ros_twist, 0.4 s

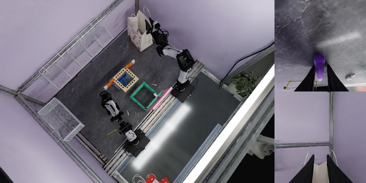R 502 -407 379, 86 -22 45, -25 -97 0, 30. L 280 240 14, -15 5 -99, -34 -94 0, 27. Camera -11 290 1498, 18 -20 -96, -74 -67 0

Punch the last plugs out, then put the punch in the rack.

right_twist: {linear: {x: 0.001, y: -0.003, z: 0.001}, angular: {x: 0.00, y: 0.00, z: 0.00}}
right_gripper: {position: 0.030}
left_twist: {linear: {x: 0.002, y: -0.001, z: 0.001}, angular: {x: 0.00, y: 0.00, z: 0.00}}
left_gripper: {position: 0.023}
